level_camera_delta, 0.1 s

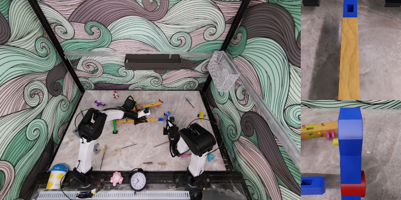R 139 827 493, -6 29 95, 100 0 6, 14. L -25 848 524, 78 62 5, 7 -1 -100, 16. Camera 896, 1 76 65, 100 -1 0

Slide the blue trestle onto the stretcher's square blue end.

R498501500500500499486 L500500500500500500484
